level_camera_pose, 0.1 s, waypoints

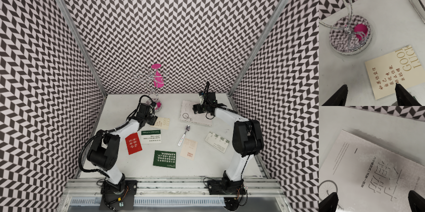R 292 774 606, -10 76 64, 98 -4 21, 93. L -68 773 531, 26 71 65, 87 12 -48, 68. Camera 881, -1 78 63, 100 1 0
R573693402490576564598496521093 L483693383526571565587512452068

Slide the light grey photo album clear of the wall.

R572694401489577562597496523093 L492696384529582550579509439067
